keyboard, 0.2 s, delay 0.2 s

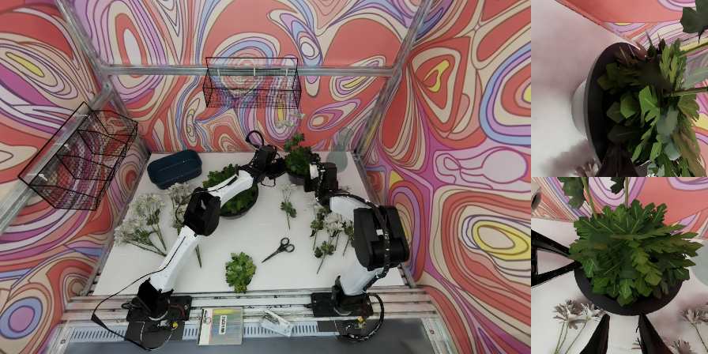R 194 727 613, -19 52 84, 98 0 22, 23. L 107 756 687, 69 49 54, 63 -76 -12, 3. Camera 857, 1 77 64, 100 -1 0

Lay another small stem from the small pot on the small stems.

R> a7 w11 i2 q2 z8 L> x1
